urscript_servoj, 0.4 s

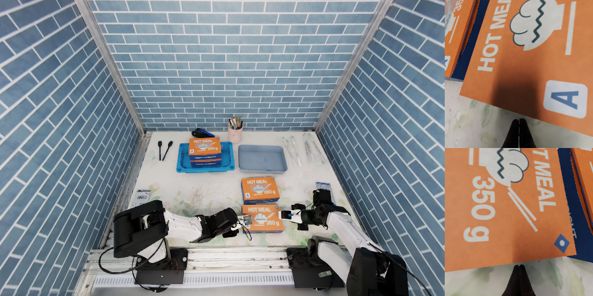R joints -11 55 17 -41 -41 -99, 157 -224 43, 26 61 -75, 96 -7 28, 0. L joints -69 87 25 18 -10 21, 150 -8 35, 41 -59 -69, -91 -20 -37, 0. Camera -131 69 876, 64 -1 -76, -1 -100 1
servoj([-0.1847, 0.9673, 0.3003, -0.7114, -0.7183, -1.7238]) # right
rq_move(255) # right
servoj([-1.2048, 1.5187, 0.4373, 0.3088, -0.1802, 0.3645]) # left
rq_move(255) # left

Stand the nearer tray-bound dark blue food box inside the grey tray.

servoj([-0.1345, 0.9576, 0.2977, -0.7204, -0.7202, -1.7299]) # right
servoj([-1.2040, 1.5152, 0.4633, 0.3057, -0.1713, 0.3689]) # left
